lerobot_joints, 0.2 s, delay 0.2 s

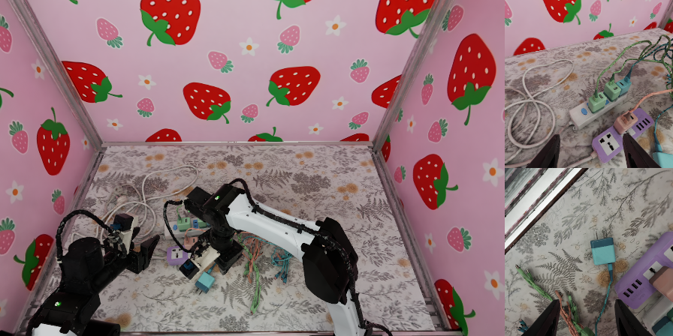R joints 55 114 101 -76 -16 -82, 184 38 129, -21 18 -96, 68 73 -1, 55. L joints -10 28 22 -18 13 6, 239 226 178, 84 -37 -40, -40 -92 1, 62. Camera -126 -54 887, 65 0 -76, -1 -100 0
{"right_j1.pos": 55.3, "right_j2.pos": 114.2, "right_j3.pos": 101.4, "right_j4.pos": -75.9, "right_j5.pos": -15.5, "right_j6.pos": -82.1, "right_grip.pos": 58, "left_j1.pos": -9.7, "left_j2.pos": 27.7, "left_j3.pos": 21.8, "left_j4.pos": -18.3, "left_j5.pos": 13.2, "left_j6.pos": 5.6, "left_grip.pos": 65}

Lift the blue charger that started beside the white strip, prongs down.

{"right_j1.pos": 57.3, "right_j2.pos": 121.9, "right_j3.pos": 106.6, "right_j4.pos": -74.9, "right_j5.pos": -17.1, "right_j6.pos": -88.2, "right_grip.pos": 59, "left_j1.pos": -9.6, "left_j2.pos": 27.1, "left_j3.pos": 23.2, "left_j4.pos": -17.7, "left_j5.pos": 15.5, "left_j6.pos": 6.9, "left_grip.pos": 66}
